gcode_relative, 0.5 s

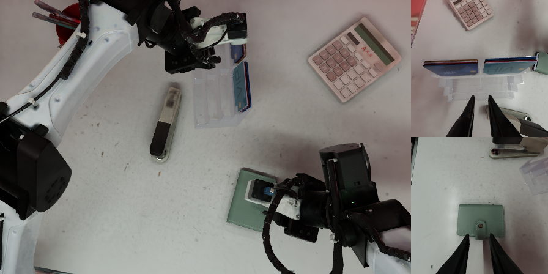R 237 -101 57, 3 59 -80, 100 -8 -2, 34. L 470 55 117, 9 -51 -85, -98 -21 2, 20. Camera 158 -5 817, 23 6 -97, 18 -98 -1

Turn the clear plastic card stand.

T1 G91 G1 X0.8 Y3.6 Z-3.5 A0.3 B0.0 C-0.5 S33.5
T2 G91 G1 X2.5 Y-12.7 Z-11.5 A2.9 B0.3 C0.1 S15.0
